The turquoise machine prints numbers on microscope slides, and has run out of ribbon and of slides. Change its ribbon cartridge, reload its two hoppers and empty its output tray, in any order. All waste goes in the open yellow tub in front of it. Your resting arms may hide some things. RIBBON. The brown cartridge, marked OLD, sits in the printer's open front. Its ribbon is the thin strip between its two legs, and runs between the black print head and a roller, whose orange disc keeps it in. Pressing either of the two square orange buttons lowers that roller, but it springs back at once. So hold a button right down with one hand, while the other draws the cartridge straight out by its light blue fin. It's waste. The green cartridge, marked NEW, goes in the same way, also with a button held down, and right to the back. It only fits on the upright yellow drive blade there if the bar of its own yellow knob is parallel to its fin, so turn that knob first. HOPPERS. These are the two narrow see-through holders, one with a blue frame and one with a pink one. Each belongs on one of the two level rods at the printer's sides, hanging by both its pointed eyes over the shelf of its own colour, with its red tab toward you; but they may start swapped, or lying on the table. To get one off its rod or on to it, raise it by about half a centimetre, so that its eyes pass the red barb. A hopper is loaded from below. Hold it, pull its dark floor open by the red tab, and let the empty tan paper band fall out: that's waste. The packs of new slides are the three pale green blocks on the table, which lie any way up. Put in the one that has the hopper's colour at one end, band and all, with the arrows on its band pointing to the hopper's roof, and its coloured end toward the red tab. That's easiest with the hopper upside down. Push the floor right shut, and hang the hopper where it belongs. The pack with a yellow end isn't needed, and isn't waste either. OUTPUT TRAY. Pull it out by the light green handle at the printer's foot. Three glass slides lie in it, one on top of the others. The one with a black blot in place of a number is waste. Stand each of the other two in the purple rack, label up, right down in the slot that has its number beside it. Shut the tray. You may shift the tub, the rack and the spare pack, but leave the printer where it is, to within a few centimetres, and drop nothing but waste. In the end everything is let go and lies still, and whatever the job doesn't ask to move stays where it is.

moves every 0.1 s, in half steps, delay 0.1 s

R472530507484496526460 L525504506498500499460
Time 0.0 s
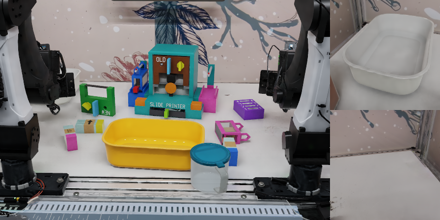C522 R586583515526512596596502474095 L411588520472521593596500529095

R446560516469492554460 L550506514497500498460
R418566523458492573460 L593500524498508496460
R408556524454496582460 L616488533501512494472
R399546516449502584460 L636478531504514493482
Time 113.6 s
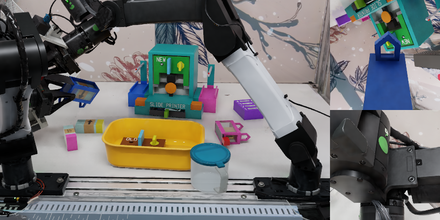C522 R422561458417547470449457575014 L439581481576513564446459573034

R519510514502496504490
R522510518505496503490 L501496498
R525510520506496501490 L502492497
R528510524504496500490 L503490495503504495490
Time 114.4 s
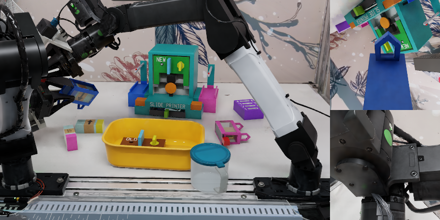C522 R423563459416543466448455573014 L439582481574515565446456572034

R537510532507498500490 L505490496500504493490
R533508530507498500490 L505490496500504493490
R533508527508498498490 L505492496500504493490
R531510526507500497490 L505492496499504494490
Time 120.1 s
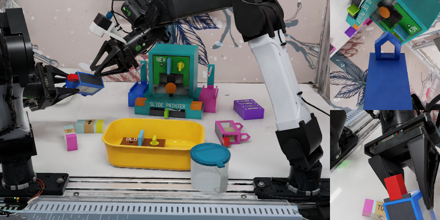C522 R457566479419549468458489590036 L443577485579516559470426560034

R617516492420556446500 L488518570537480570490
R614520486419558448500 L485516575535476566490
R613520485419560448500 L482512576536474564490
R612516482421562449500 L481508577540472562490
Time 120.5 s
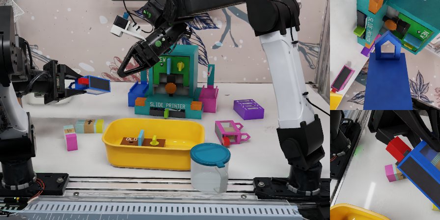C522 R472570481423557471486529595036 L447579490576526559492413549034

R612514482423562450500 L478504578542472561490
R613512480423566453500 L477498580546472563490
R614512478425568454500 L476492581550474564490
R613510476428570453500 L477484584554474566490
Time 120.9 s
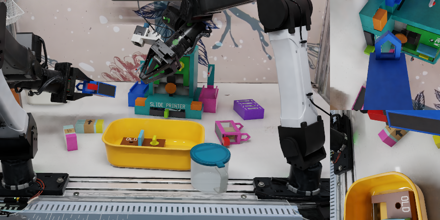C522 R487573481428564474524559577036 L450583494570535563511409539034

R613508476429570454500 L477480584557476568490
R613508476431572455500 L479474581560478570490
R614510474433574457500 L477470580565480570490
R614510471435576458500 L479466576567480571490
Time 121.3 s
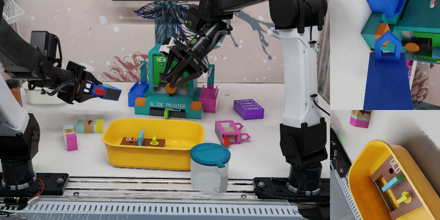C522 R502575482433570478559569542036 L454585499563541566535409523034

R613510468436578459500 L479462576567480574490
R613510468438578460500 L481454573567480574490
R613510468438580460500 L481446573568480572490
R610512466440582461500 L482442568569480571490
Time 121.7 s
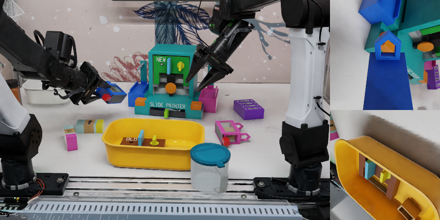C522 R518577483438577483578562496036 L458587502555545570561421503034

R609514464440582461500 L481438566568478570490
R607516460440584463500 L482434560565476566490
R607516460442584464500 L482430557565474563490
R607518460446586465500 L481424554563470558490
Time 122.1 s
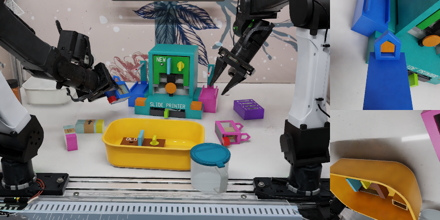C522 R534580483445583488575542450036 L463587504548546575581443483034

R605518463450586467500 L480424551560468555490
R602518464453586469500 L482422548557468552490
R599518465457586471500 L485422547555466548490
R590512461462580474500 L483430546551466543490
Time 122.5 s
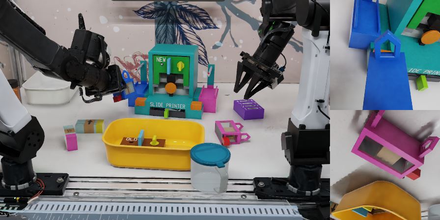C522 R549583484453588494550520416036 L468585505541544580591469471034

R579508459466574479500 L483438546546466540490
R560500464473556486500 L477450542540468531490
R544498466477544491500 L473458537534470525490
R523498467483526494500 L466454536531468514490
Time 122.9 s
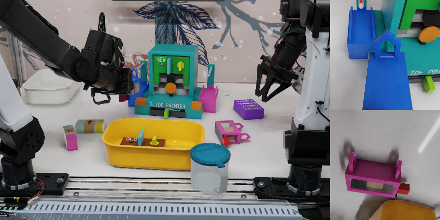C522 R561584484459591499521508403036 L472585506535544583594487467034

R509498466486514496500 L465448535531468507490
R502496466488508497500 L464442536529468502490
R502496466489506498500 L464438536531468500490
R500496465489504498500 L465440535529468499490
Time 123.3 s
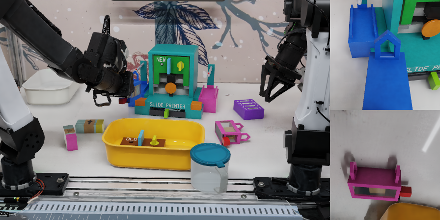C522 R563585484461592500511504401036 L472587506533545583594494466034

R500496465489504498500 L465440535529468499490
R500496469491502499500 L466444533529470499490
R500498477493502500500 L466452529524472499490
R501500487494500501500 L468464522519474500490
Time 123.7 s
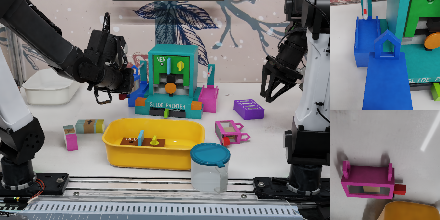C522 R563584481461592498510502401036 L472583508530539587595495469034

R500502493 L469476516513478501490
L472486511508482502490
L479494508505486503490
L483500504502490504490
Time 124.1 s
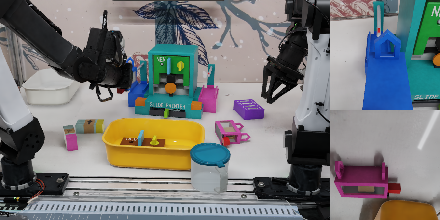C522 R563584479461592496509500400036 L470579510525534591597496475034

L489502503501494503490
L494504499
L498506499
L499506497
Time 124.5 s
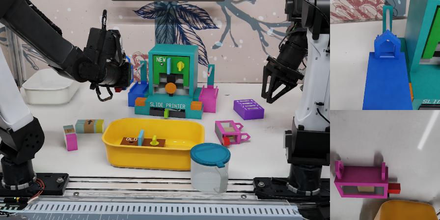C522 R563584479461592496509500400036 L468578511521532592598497479034

L501506498
L501506498
L501506498
L499506497
L501504498
L501506498
L501506498
L501506498
L514508527504504498490
L528508557510508492490
L531528573509508494490
L523530577510504492490
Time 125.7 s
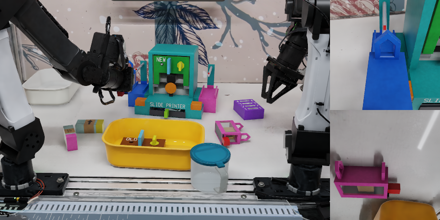C522 R563584479461592496510500400036 L470584514522535591597498478034

L514520565510500492490
L510514556509498494490
L505498541509498494490
L505490531509498494490
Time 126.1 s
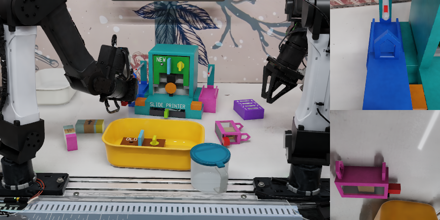C522 R563584480461592496510500400036 L471594523521537590598499478034

L503484518506500494490
L502486513506500494490
L501484510506500494490
L498484511506500494490
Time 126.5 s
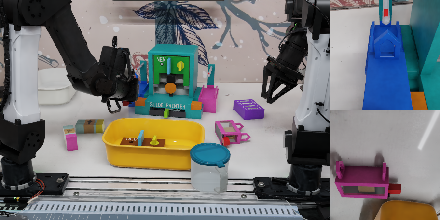C522 R563584480461592496510500400036 L472594525521536591598499478034

L498484511505500496490
L499486509505500496490
L500486507505500496490
L503488507
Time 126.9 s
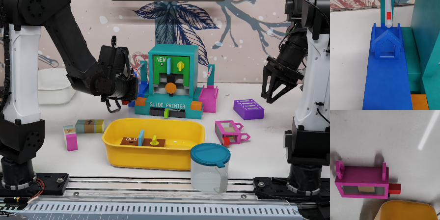C522 R563584480461592496510500400036 L471594525521536591598498478034

L502492504
L501494503
hold
hold
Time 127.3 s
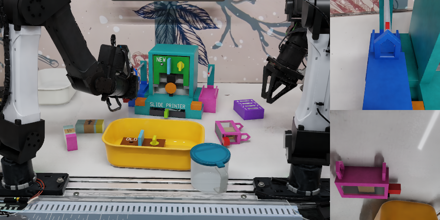C522 R563584480461592496510500400036 L472592526522533592597497478034

hold
L501502506
L503502511
L503502514502498501490
L502504508
L501506503
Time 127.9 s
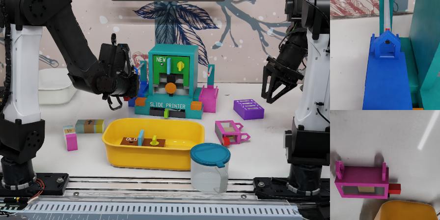C522 R563584480461592496510500400036 L472592528522533592598497478034

hold
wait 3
L501502503
hold
L500498504
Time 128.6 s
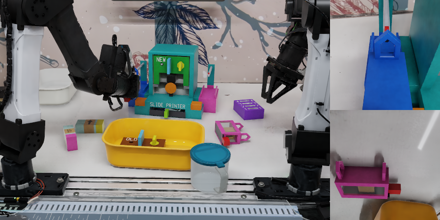C522 R563584480461592496510500400036 L472592528522533592598497478034

hold
hold
L499500502
L498500503
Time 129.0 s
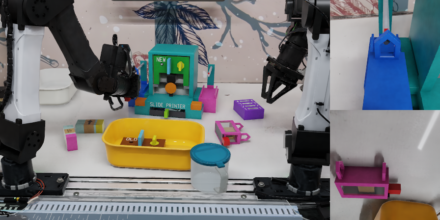C522 R563584480461592496510500400036 L473592529521533592598497478034

L500500504
L500500504
L498502503
L498504503
L498504503
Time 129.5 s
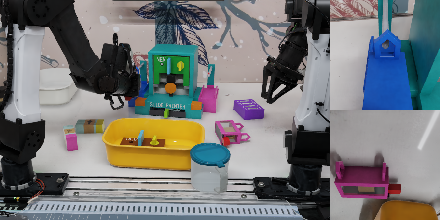C522 R563584480461592496510500400036 L473591529521532592598497478034

L498504503
L498502503
hold
hold
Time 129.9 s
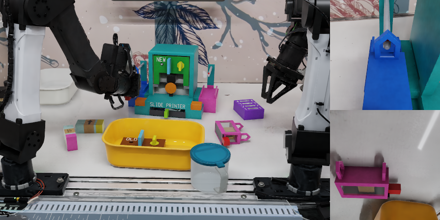C522 R563584480461592496510500400036 L473592530521532592598497479034

L502504501
L501504503
L501504503
hold
L501500506
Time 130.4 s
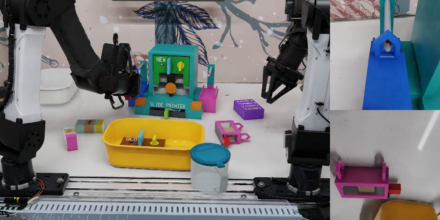C522 R563584480461592496510500400036 L473592530521532592598497479034

L504498509
L505496515
L505496515
L505496515
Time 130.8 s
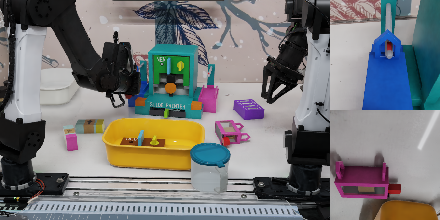C522 R563584480461592496510500400036 L473591532520532593598497480034

L505496510
L507496511
L506496513
L507496516
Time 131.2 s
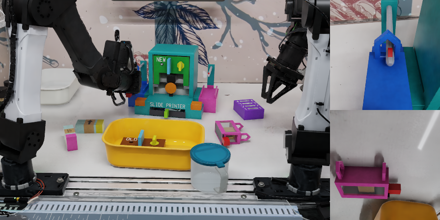C522 R563584480461592496510500400036 L473591534520533592598498480034

L507496519
L507496519
L507496519
L508496517
